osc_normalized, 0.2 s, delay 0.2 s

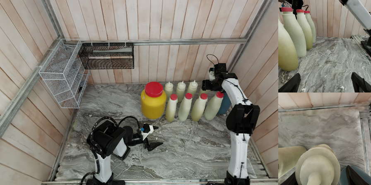R 585 -323 132, 50 0 -87, -3 -100 -2, 75. L 242 31 114, 21 -98 -5, -98 -21 -1, 90. Camera -139 101 911, 66 4 -75, 3 -100 -3

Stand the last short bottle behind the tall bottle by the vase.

[0.001, 0.118, 0.167, -0.051, -0.080, 0.115, -0.60, 0.000, 0.000, 0.000, 0.000, 0.000, 0.000, -0.92]
